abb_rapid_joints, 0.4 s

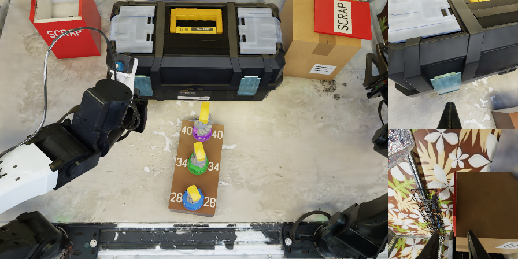R joints -34 111 32 84 -50 93, 404 -424 158, 96 27 5, 5 1 -100, 32. L joints -40 71 37 -5 -20 -15, 304 123 146, 78 -22 -59, -27 -96 0, 0. Camera 4 9 721, 35 -2 -94, -1 -100 2
T_ROB_R: MoveAbsJ [-34.2,111.5,31.8,84.3,-49.8,92.9], vmax, fine, tool0;
T_ROB_R: g_MoveTo 31.7;
T_ROB_L: MoveAbsJ [-40.2,70.8,36.6,-4.7,-19.7,-15.4], vmax, fine, tool0;
T_ROB_L: g_MoveTo 0.0;

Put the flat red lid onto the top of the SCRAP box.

T_ROB_R: MoveAbsJ [-33.9,113.2,34.2,83.5,-50.3,93.3], vmax, fine, tool0;
T_ROB_R: g_MoveTo 32.2;
